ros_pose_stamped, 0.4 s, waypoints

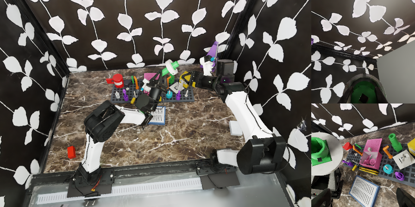R 360 -203 282, 67 58 -46, 25 -76 -59, 90. L 403 -72 287, 81 -41 42, -10 61 79, 28. Camera -160 3 880, 55 -4 -84, -9 -100 -1
right_pose: {position: {x: 0.3599, y: -0.2028, z: 0.2824}, orientation: {x: -0.854, y: 0.009, z: -0.391, w: 0.343}}
right_gripper: {position: 0.0895}
left_pose: {position: {x: 0.4033, y: -0.0724, z: 0.2868}, orientation: {x: 0.370, y: 0.394, z: 0.241, w: 0.806}}
left_gripper: {position: 0.0277}

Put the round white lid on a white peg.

right_pose: {position: {x: 0.3657, y: -0.1690, z: 0.3383}, orientation: {x: -0.802, y: 0.042, z: -0.380, w: 0.459}}
right_gripper: {position: 0.0894}
left_pose: {position: {x: 0.4035, y: -0.0722, z: 0.2866}, orientation: {x: 0.370, y: 0.394, z: 0.241, w: 0.806}}
left_gripper: {position: 0.0000}
